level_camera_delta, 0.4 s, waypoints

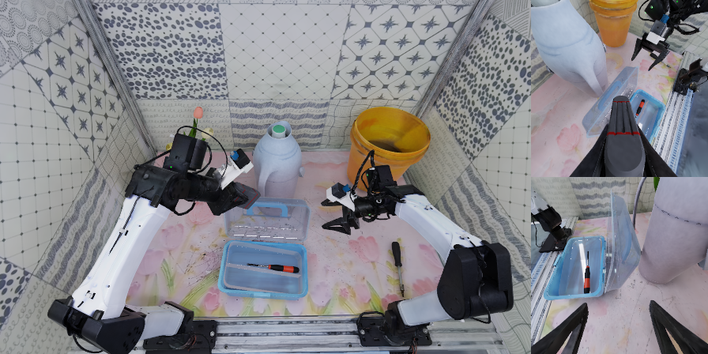R 189 698 423, -85 52 8, 11 2 99, 73. L -62 548 386, 63 70 34, 51 -5 -86, 25. Camera 885, 0 77 63, 100 0 0

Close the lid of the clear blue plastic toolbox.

R496511506488494504501 L472497538510520496487
